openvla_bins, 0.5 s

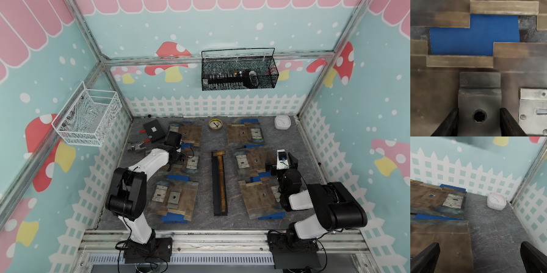R 364 99 893, 8 -71 70, 96 -14 -24, 93. L -143 118 962, 7 23 97, 100 6 -8, 47. Camera 906, -2 -61 -80

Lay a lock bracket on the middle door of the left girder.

128 128 128 128 128 128 253 128 128 128 128 128 129 182
